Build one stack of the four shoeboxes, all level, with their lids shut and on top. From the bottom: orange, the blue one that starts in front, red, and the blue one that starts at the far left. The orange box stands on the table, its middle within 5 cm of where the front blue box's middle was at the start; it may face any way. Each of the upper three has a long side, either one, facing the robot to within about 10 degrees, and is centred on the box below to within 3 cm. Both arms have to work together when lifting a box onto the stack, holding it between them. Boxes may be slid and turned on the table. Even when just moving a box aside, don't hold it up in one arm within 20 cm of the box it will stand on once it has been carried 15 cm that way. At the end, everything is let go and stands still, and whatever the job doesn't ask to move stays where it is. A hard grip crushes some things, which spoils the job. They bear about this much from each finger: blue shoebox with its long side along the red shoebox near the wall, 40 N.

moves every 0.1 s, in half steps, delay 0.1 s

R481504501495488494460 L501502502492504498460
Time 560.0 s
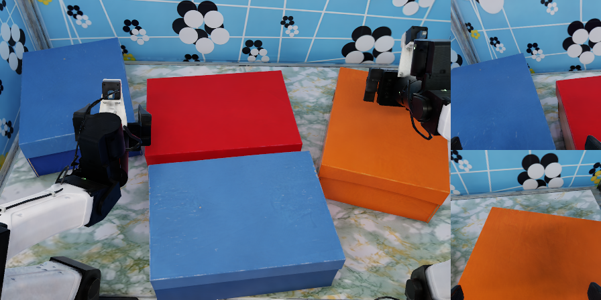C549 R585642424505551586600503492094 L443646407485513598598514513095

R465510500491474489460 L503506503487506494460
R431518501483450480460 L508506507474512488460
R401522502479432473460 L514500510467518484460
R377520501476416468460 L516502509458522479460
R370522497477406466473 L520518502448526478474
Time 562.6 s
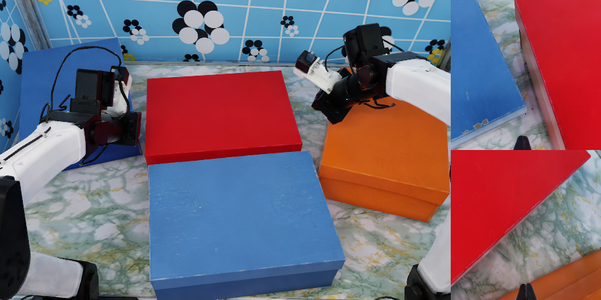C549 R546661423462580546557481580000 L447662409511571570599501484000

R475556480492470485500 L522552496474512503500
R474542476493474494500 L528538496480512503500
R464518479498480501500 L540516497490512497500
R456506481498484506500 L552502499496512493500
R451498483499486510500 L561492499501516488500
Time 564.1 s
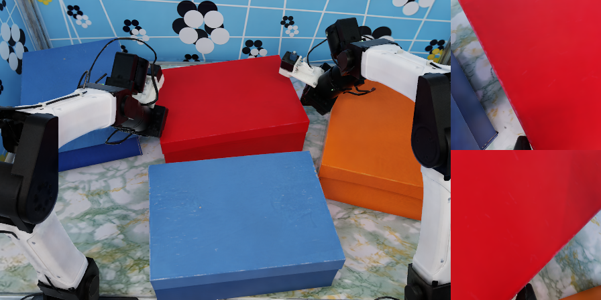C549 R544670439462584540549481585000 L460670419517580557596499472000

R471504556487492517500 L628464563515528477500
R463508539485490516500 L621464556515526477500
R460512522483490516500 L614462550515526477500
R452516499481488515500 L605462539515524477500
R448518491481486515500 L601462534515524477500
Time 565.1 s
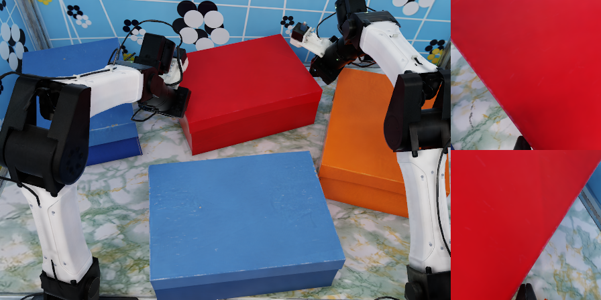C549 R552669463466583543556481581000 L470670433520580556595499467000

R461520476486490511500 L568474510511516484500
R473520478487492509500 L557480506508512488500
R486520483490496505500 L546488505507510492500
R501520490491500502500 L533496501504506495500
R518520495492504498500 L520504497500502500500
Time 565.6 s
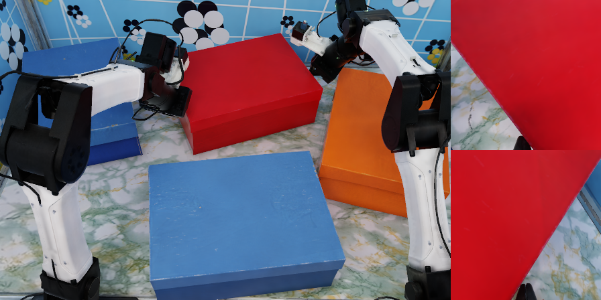C549 R552669464466583543556481581000 L471670433520580556594499467000

R533520501492506498500 L504506493
R550520506495506496500 L489508486498500501500
R549496510501506496500 L478496483
R549470512507508498500 L469484478
R535442515515508498500 L464470473
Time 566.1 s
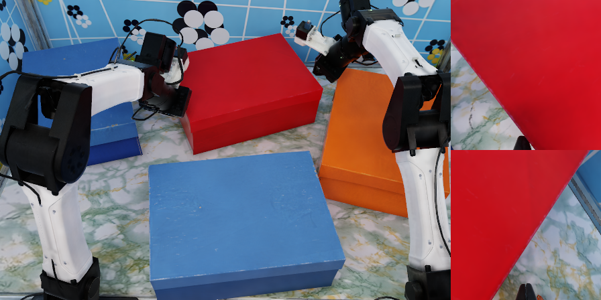C549 R556669465467584544557481580000 L470670433520581556594499467000

R525424514519508499500 L465458471
R518430509517506499500 L479470473
R518432509517506499500 L492484477
R519440508515506498500 L499494483
R519448508513506498500 L500496485
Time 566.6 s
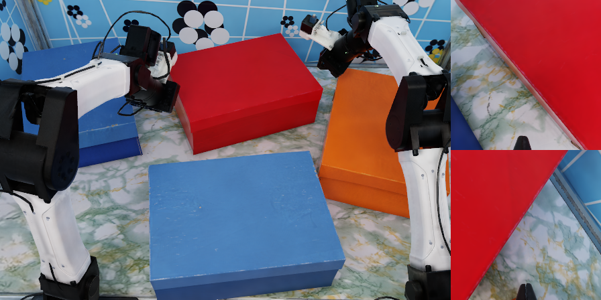C549 R557665466467582547558478579000 L465665431520581556595499467000

R519454506511506499500 L501494488
R519458506511506499500 L501494490
R517460505509506498500 L500494492
R515474505507504498500 L500496492
R510496501 L500502494
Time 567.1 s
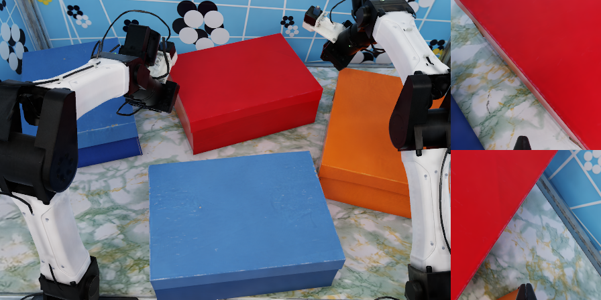C549 R559659467468579552559474577000 L465664430520581555594499467000

R504510501 L500508494
R501514498 L501510496
R499514498 L501506498
R499514498 L501504498
R498510499 L501504498
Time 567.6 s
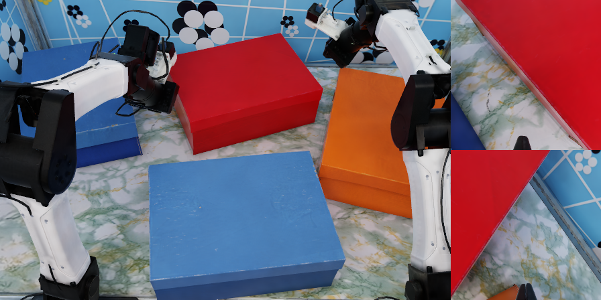C549 R560658467469579553559473576000 L465664430520581555594499467000

R498508499
R498506499
R498506499
R498508499
R498506499
R498506499
R498506499
R498506499
R498506499
R498506499
R501502484497500503500 L502492494503508503540
R502496465494498507500 L501486488505518506540
R504484443491496508500 L502476478507526506540
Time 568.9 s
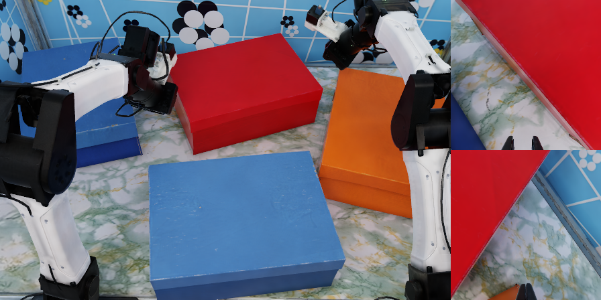C549 R560663464469582548559477577000 L465664429521581555593500464039

R504446437499494512500 L503464470509532505540
R503418418505492518500 L494456457512538503540
R500414400506492523500 L487456446510540503524
R495426374505490526500 L473460429506544502508
R491434362506490529500 L466464417502548499500
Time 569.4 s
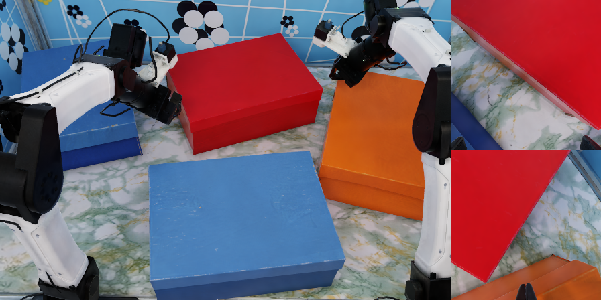C549 R562660447463584541559487579000 L463658422529579555585505448089

R487446352507490531500 L457476404501552496500
R485448352511492533500 L456486395498554493500
R481454353513494535500 L460498388500554492500
R478458354514496537500 L465504385501556490500
R476466353515500540500 L472516383505556491500
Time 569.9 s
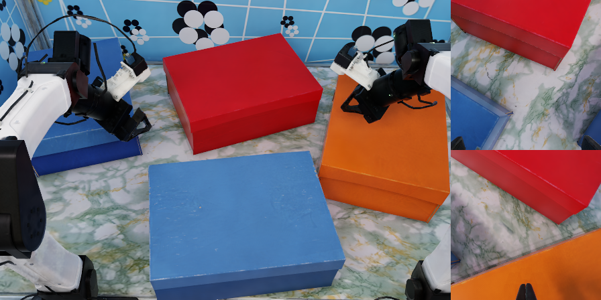C549 R561656414449577539559498581000 L450653406542577548571505429090

R476472353515502540500 L479524386509554492500
R476486353515504542500 L495540384512554493500
R475496357515504542500 L505548385514554494500
R474530369512504543500 L522562383519556491500
R472554381510500543500 L533572380520558489500
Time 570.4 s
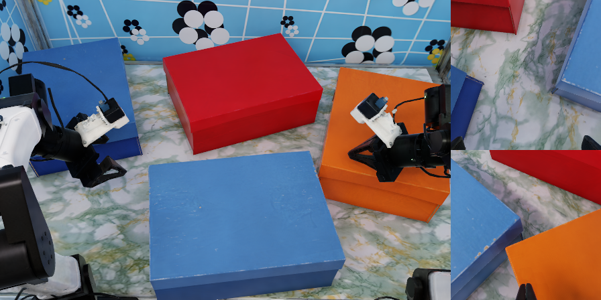C549 R559658379435560547562506578000 L443663382556575537547509412090

R469576420509492540500 L550576386521556485500
R466582452512484537500 L560568397522554481500
R467562486516476532500 L557550421523544480500
R470542502522474525500 L549534439520534481500
R474512517529474521500 L541520460518524482500
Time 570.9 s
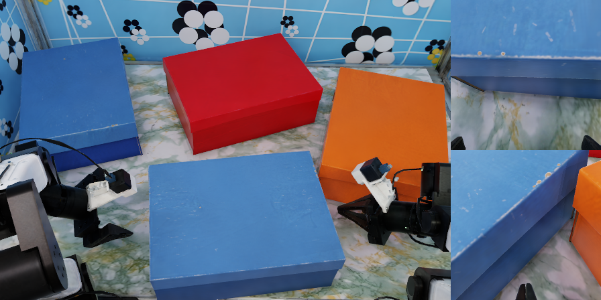C549 R555677366424549543557520580000 L450678363568569525522513403090

R475502520537476517500 L534514470515518484500
R478494517535478515500 L530508477511514484500
R481492513534480512500 L527506481508512486500
R486484511531484509500 L520500487504508487500
R490482505526488505500 L517494491501504488500
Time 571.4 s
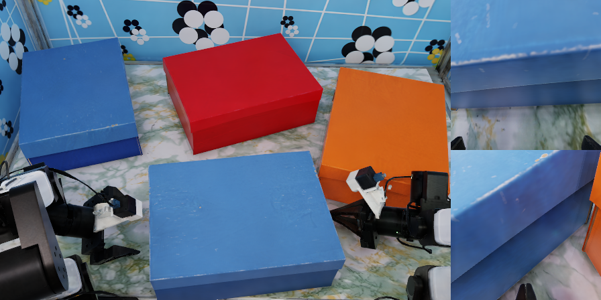C549 R552684368416539538548520586000 L454683358573564523513520403090

R492480500520490504500 L514492494499502489500
R492484498513492504500 L514490494497502489500
R493488494509492505500 L513492491497500489500
R493488494507492504500 L513490491497500489500
R493492494505494504500 L513492491495500490500
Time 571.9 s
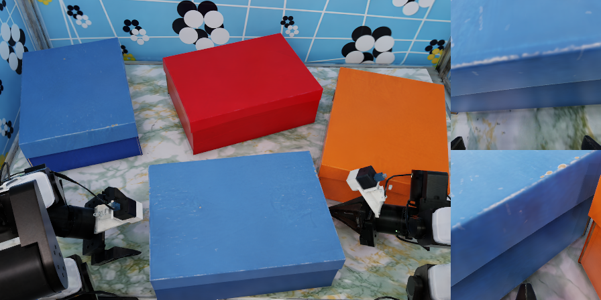C549 R551682369414535538545514588000 L455683358575563523512522403090

R495494494 L509494492494500492500
R499498498 L507496492495500494500
L504498495
hold
hold
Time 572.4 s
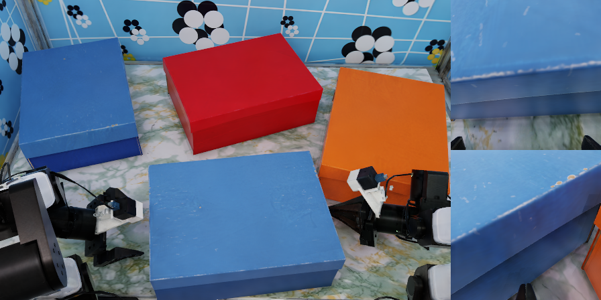C549 R551681368413533537543512590000 L456682357577560522512520403090

hold
R500502500 L508502500
L516504501
R492502498 L522504504
R486502498 L519504512
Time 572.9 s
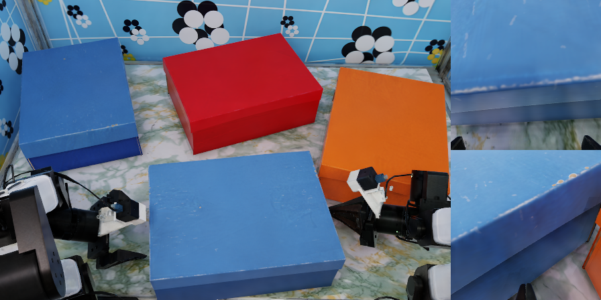C549 R550681368413533537542513590000 L458683355578560520510519402090

R479504500 L517504520
R481502507 L517504522502494501500
R479498502499500502500 L519494520504496495500
R477492493498496506500 L524484517503498488500
R477474487500490508500 L525462516506500481500
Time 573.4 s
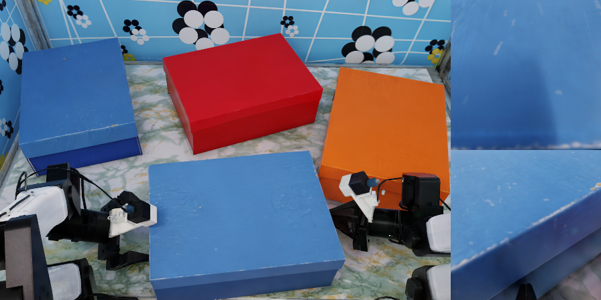C549 R546682366412532534539513591000 L463683355578560519511517402090

R471456479500482513500 L529442508509504476500
R468432474500478515500 L527420506510506474500
R466416473500476515500 L526398505510506474500
R464384473498474514500 L523364507508506473500
R463368470492474514500 L524342503504506472500
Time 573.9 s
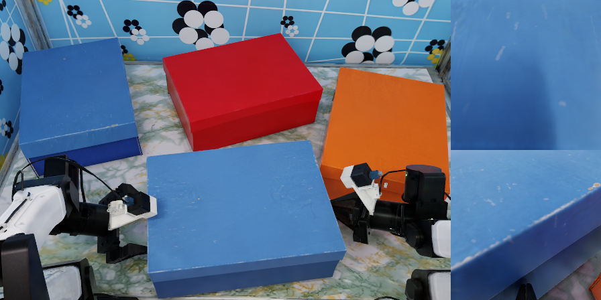C549 R546673368413531538542507591000 L463677357577560522512520403090

R463364485486474513500 L525332516502508471500
R463372499480474513500 L527332529502508471500
R461388532478474512500 L529346557502508471500
R461402555478472510500 L535362579500508471500
R460416580484472512500 L540382604504510472500
